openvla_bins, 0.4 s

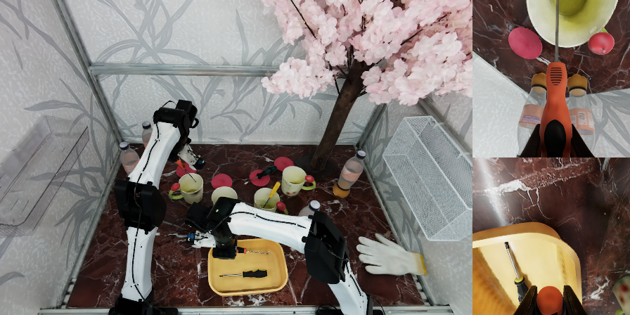R -29 291 814, 4 60 80, 8 -80 59, 25. L -230 -8 913, -34 38 86, -47 72 -51, 25. Camera 886, 2 -67 -74

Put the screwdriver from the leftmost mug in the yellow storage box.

124 142 139 123 121 121 0 128 129 128 126 128 129 0
